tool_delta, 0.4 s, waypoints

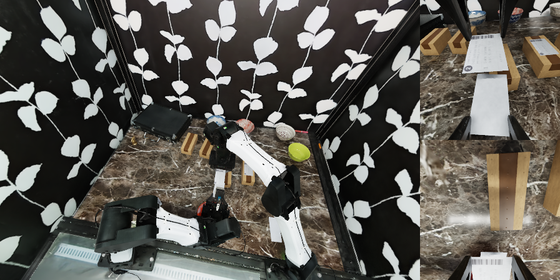R 69 668 390, 0 100 0, 99 0 -16, 40. L 52 719 286, 14 36 92, 98 7 -18, 40. Camera 797, 2 77 64, 100 -3 0

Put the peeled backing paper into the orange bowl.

R544514525499499497488 L506484440504491492487
